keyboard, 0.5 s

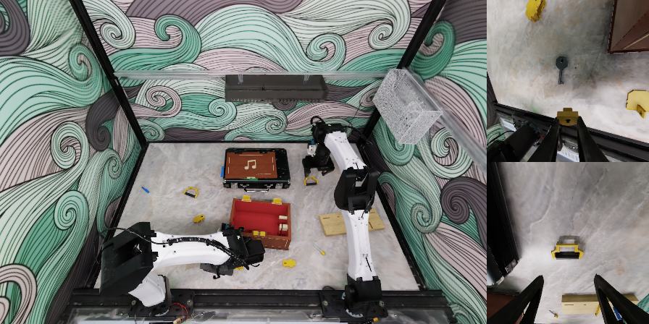R 306 798 617, 0 100 -1, 99 0 10, 73. L -108 800 249, -37 90 23, 91 40 -10, 25. Camera 871, 0 76 65, 100 0 0

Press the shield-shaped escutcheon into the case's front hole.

L> d50 r3 s17 i13 e4 x24
